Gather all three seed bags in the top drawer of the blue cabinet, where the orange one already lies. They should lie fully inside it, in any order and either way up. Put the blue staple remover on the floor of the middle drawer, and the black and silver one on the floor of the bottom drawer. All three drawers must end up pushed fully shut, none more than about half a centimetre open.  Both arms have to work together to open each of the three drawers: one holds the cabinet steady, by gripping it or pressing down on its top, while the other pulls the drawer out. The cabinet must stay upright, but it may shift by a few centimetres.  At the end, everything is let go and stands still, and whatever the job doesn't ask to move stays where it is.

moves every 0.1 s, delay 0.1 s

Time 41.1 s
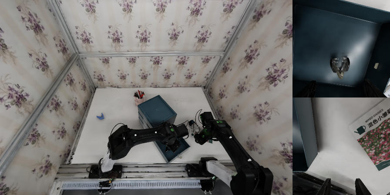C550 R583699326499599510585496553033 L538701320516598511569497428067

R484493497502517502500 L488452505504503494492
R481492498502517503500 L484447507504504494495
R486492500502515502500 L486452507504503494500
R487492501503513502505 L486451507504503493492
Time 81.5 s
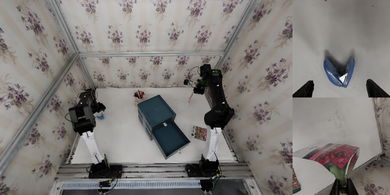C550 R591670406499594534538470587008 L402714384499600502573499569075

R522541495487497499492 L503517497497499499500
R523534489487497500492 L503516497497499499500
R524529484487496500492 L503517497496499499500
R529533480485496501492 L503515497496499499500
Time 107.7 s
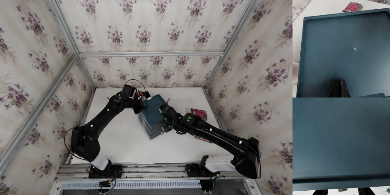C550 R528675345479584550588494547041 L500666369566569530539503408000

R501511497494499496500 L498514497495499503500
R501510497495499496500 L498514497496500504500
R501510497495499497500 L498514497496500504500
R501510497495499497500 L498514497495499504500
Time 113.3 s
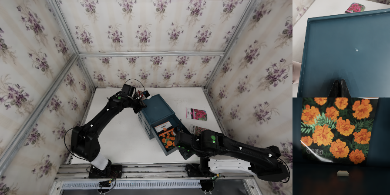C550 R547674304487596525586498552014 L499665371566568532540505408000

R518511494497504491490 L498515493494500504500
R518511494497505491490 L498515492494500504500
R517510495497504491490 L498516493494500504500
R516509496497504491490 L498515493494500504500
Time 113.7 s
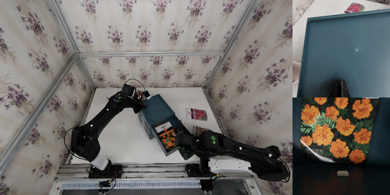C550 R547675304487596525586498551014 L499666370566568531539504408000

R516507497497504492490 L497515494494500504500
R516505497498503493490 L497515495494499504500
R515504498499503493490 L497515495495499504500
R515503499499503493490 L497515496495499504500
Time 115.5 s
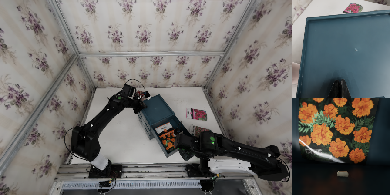C550 R549677303491597523587497549016 L500666369567568530538503408000

R495499499500497498516 L496514497496499504500
R481496497499491506500 L496513497496498505500
R481487495499489507500 L496513497496498505500
R483479494498488507500 L495513497496498505500
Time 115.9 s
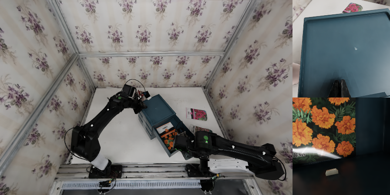C550 R555679304507597523591484537033 L500666369567568530538502408000

R478465494501486513500 L495513497496498505500
R476454493502484519500 L495514497496498504500
R484456498503478518500 L495514497495498504500
R494461503504473516500 L495514497496498505500
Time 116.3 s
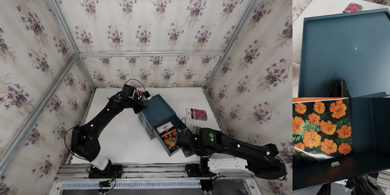C550 R553669306500596529594490534033 L500666369567568530538503408000

R505475512503470506500 L495514497496498505500
R510484517503467498500 L495514497496498505500
R508489520501465493500 L495514497495498504500
R504491521499462492500 L495514497495498505500
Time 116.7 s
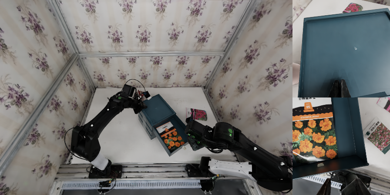C550 R561663313497594534593490535033 L500666369567568530538503408000

R502491523497461493500 L495513497496498505500
R500492524495460494500 L495513497496498504500
R498494526494460496500 L495513497496498504500
R497495529494459497500 L495514497496498505500
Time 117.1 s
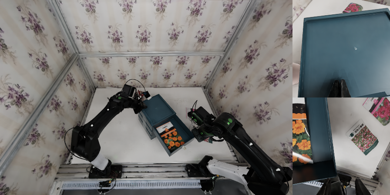C550 R571662323509595530588479543033 L500666369567568530538503408000

R488495520497462502500 L495514497496499505500
R489498521501463504500 L495513497496498504500
R491502525505463506500 L495513497496498504500
R488500524507468508500 L496514497495498505500
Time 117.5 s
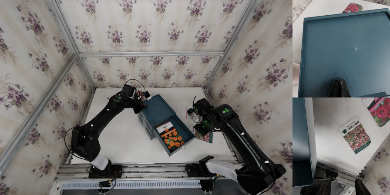C550 R579665328515597520579476556033 L500666369567568530538503408000

R489506528509467508500 L495513497496498505500
R489509534513465508500 L495513497496498504500
R495517537515466508500 L495514497496499505500
R496518541518465508500 L496514497495498505500
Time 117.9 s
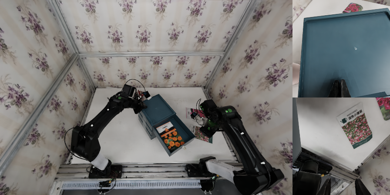C550 R587671325517598511574480564033 L500666369567568530538503408000

R495518545520464507500 L495513497495498504500
R497518548522463506500 L495513497496498504500
R499518551523463505500 L496513497496499505500
R503517553523463504500 L496514497496499505500
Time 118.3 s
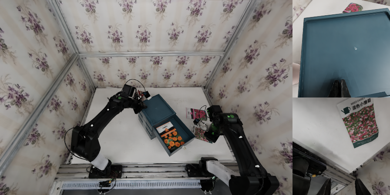C550 R595682323517598508567483572033 L500666369567568530538503408000

R505516555524463502500 L495513497495498504500
R508516556525463501500 L495513497495498504500
R511516557526463500500 L495513497496498505500
R512512558526464499500 L496513497496499505500
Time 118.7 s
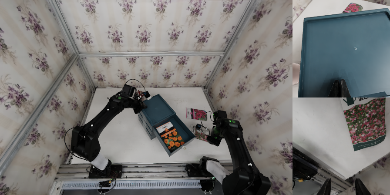C550 R602693321515599507559485579033 L500666369567568530538503408000

R507504559526466498500 L495514497496498505500
R506500559526468497500 L495513497496498504500
R505500556525470498500 L495513497496498504500
R505500553523473498500 L495513497495498504500
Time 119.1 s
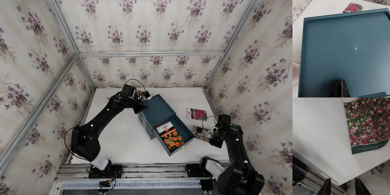C550 R607700322515598510551484584033 L500666369567568530538503408000

R504498552522474498500 L495514497495498505500
R502495553523474498500 L495514497496498505500
R501494551522476499500 L495513497496498504500
R500494548522477499500 L495513497496498504500
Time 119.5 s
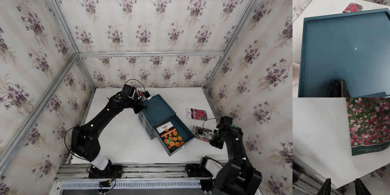C550 R609704322514598510548484586033 L500666369567568530538503408000

R499494547521478500500 L495514497495498504500
R499495545520479500500 L495514497495498505500
R499493546521479500500 L496513497496499505500
R498492548521479499500 L495513497496499505500
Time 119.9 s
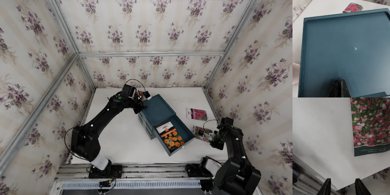C550 R610705320513599508548487587033 L500666369567568530538503408000

R498490549522479499500 L495513497496498504500
R498489550522479499500 L495513497496498504500
R498489550522479499500 L495514497495498505500
R498489550522479499500 L495514497496498505500
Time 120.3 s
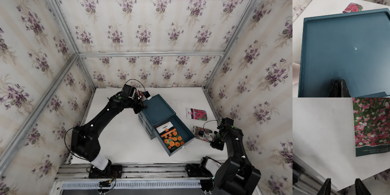C550 R610706320513599508547487587033 L500666369567568530538503408000

R499489547522481498500 L495513497496498504500
R499489543520483498500 L495513497496498504500
R500490538517486498500 L495513497496498504500
R502491531514489498500 L495514497495498505500
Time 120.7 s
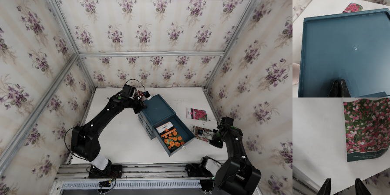C550 R609705325510598517540481590033 L500666369567568530538503408000

R504492524512492497500 L495513497496499505500
R505493519509495497500 L495514497496498505500
R506494514507497497500 L495513497496498504500
R505497509504499498500 L495514497495498504500
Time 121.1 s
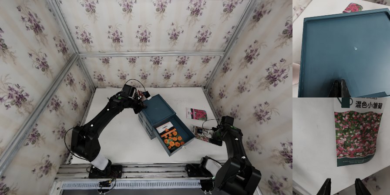C550 R608704330509596525533473591033 L500666369567568530538503408000

R504498505 L495514497495498504500
R503499501 L496514497496499505500
L496514497496499505500
L495513497495498504500
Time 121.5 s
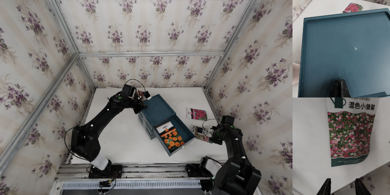C550 R609703332509595529531470590033 L500666369567568530538503408000

L495513497496498504500
R503505501 L495514497496498505500
R505510503498500500500 L495514497495498505500
R508523502493500502500 L495514497496498504500
R509534500489500504500 L495513497496498504500
R506534496487500505500 L495514497495498505500
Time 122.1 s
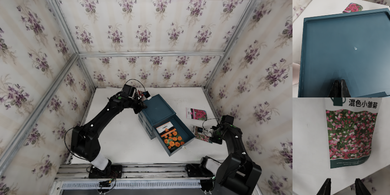C550 R611707333508597525531474591033 L500666369567568530538503408000

R502529493487500506500 L495513497496498505500
R500521494490499505500 L495513497496498504500
R500518494490500505500 L495513497496498505500
R501515497491500504500 L495514497495498505500
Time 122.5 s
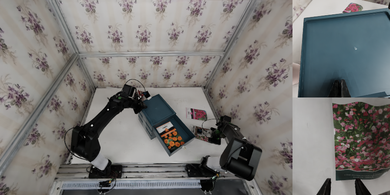C550 R611716332501599512533488594033 L500666369567568530538503408000

R502512499492500504500 L495513497496498504500
R502510500493500503500 L495513497496498504500
R502508499494500503500 L495514497495498505500
R498510492494500503500 L495513497495498505500
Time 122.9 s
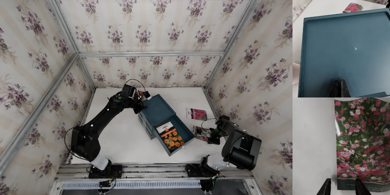C550 R611720332497600505533497594033 L500666369567568530538503408000

R494512486492500504500 L495513497496498504500
R494510486493500503500 L495513497496498504500
R494509486494500503500 L495513497496498504500
R494509486494500503466 L495514497496498505500
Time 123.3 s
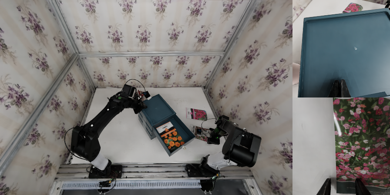C550 R611721332496600503533498594033 L500666369567568530538503408000

R494509486494500503466 L495514497496498505500
R493510485493500503485 L495514497496498504500
R496508491496500502492 L495513497496498504500
R496508491496500502492 L495514497496498504500
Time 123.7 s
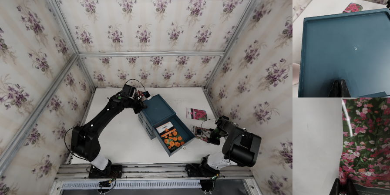C550 R611722331495600501533501594008 L500666369567568530538503408000

R496508491496500502492 L495514497495498505500
R496508491496500502492 L495514497496499505500
R496508491496500502492 L495514497496498505500
R493499487494500503492 L495513497495498504500
R491490482492500504492 L495514497495498504500
R491471484493500504492 L495513497496498505500
R492454486494500503492 L496513497496499505500
R494442493496500501492 L495513497496498505500
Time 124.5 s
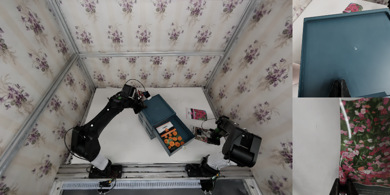C550 R610718329493600499533504594008 L500666369567568530538503408000

R493440495496501501492 L495513497495498504500
R489444491494501502492 L495513497495498504500
R486446489493501503492 L495514497496498505500
R485444489493501503492 L496514497496499505500
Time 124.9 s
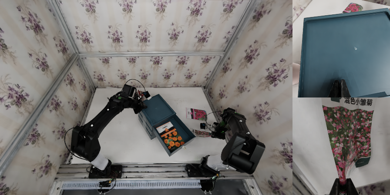C550 R611701333495600502533500594008 L500666369567568530538503408000

R486442491493501502492 L495513497496499505500
R487441496494502502492 L495513497495498504500
R488442498494502502492 L495513497496498504500
R491445505500502499492 L495513497496498505500
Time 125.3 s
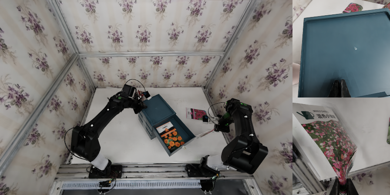C550 R610682337496600504532498595008 L500666369567568530538503408000

R493447511506502497492 L496514497495499505500
R493456508509502496492 L495514497495498504500
R494464504509501496492 L495513497496498504500
R495480498504501498492 L495513497496498504500
